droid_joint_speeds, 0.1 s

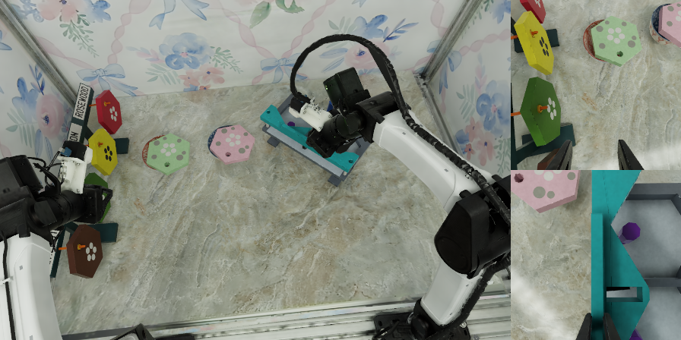R joints 20 110 97 -51 -12 -24, 430 -113 163, 33 34 -88, 72 -69 0, 9. L joints 24 73 69 -55 23 28, 312 364 227, 59 -17 -79, -22 -97 5, 38. Camera 3 52 853, 47 -2 -88, -9 -100 -2

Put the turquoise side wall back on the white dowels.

[0.00, -0.01, 0.00, -0.02, 0.00, 0.00, 1.00, 0.00, 0.00, 0.00, 0.00, 0.00, 0.00, 0.58]
